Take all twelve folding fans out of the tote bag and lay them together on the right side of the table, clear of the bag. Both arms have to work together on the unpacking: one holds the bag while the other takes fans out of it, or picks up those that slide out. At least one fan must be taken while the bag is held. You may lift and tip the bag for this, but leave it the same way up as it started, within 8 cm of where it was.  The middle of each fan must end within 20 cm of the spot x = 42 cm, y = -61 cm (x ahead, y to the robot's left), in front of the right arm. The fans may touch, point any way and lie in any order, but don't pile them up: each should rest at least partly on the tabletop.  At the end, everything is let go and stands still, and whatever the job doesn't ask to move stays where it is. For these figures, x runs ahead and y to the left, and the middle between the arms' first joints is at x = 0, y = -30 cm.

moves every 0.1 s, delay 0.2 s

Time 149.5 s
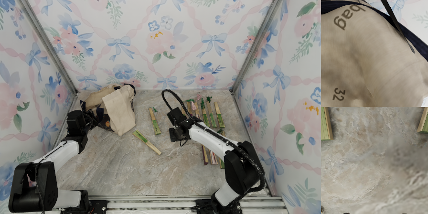C551 R519701360491593536598502519045 L405680387489533594452416524007

R469503520497497496500
R473504518497497496500
R477505513497498496500
R483505510496498496500
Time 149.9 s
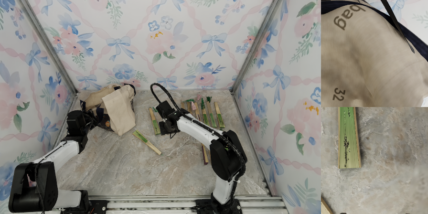C551 R506700369489593536597502524051 L405680387489533594452416524007

R490506505496499496500
R492506504496499496506
R493507502496499496506
R492507502497499496500
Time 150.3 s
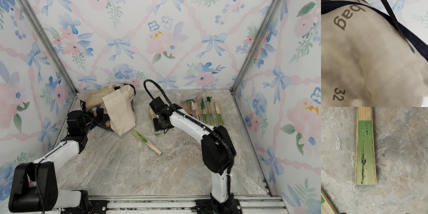C551 R500700374489593535597502526052 L405680387489533594452416524007

R493507501497499496500
R494507501497499497500
R494507502497499497500
R494507503497499497500
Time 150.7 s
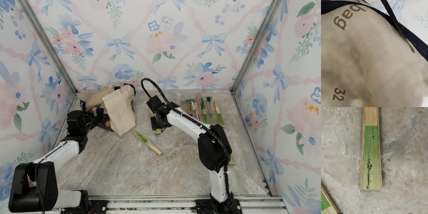C551 R497699375489593534596502527056 L405680387489533594452416524007

R495508501497499497500
R497508499497499496500
R499508497497499496500
R500508497497499497500
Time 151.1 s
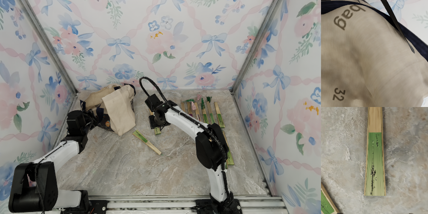C551 R495699377488593534596502527056 L405680387489533594452416524007

R500508497497500497500
R500508497497500497500
R500507498498500497500
R501505498
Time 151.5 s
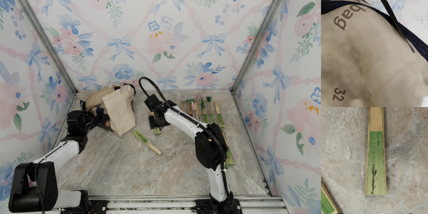C551 R495700377489594533596501528056 L405680387489533594452416524007

R502501499
hold
hold
hold
